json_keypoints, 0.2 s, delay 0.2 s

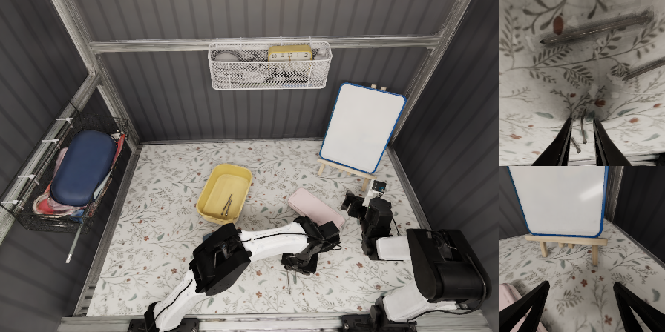R 388 -343 90, 92 -19 -35, -25 -96 -13, 90. L 172 -96 13, -2 1 -100, -29 -96 0, 28. Camera -102 39 890, 62 1 -78, -1 -100 -2
{"right": {"points": [277.8, -320.6, 132.3, 401.4, -290.4, 97.2, 374.4, -395.8, 83.0]}, "left": {"points": [174.2, -96.7, 133.0, 165.0, -118.7, 13.1, 178.8, -73.3, 13.1]}}

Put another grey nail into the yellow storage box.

{"right": {"points": [277.9, -320.6, 132.4, 401.5, -290.4, 97.4, 374.5, -395.9, 83.2]}, "left": {"points": [174.4, -96.8, 129.7, 169.1, -104.6, 9.7, 174.9, -85.5, 9.8]}}
